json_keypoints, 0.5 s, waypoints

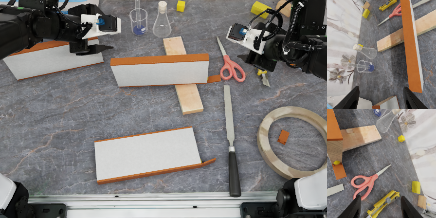R 404 -241 148, 64 41 -65, 77 -33 55, 56. L 411 117 184, 43 -68 -60, -82 -1 -57, 64. Camera -119 -8 727, 50 -2 -87, -1 -100 2
{"right": {"points": [327.1, -290.1, 226.5, 374.5, -228.3, 127.6, 432.9, -253.2, 169.1]}, "left": {"points": [359.5, 198.0, 255.5, 376.3, 115.9, 159.9, 445.1, 117.1, 207.7]}}

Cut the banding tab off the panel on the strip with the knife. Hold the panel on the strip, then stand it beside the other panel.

{"right": {"points": [423.0, -322.8, 224.0, 436.3, -277.1, 107.5, 469.4, -345.6, 109.3]}, "left": {"points": [385.6, 83.1, 236.4, 342.0, 8.4, 143.1, 426.8, 5.2, 144.6]}}
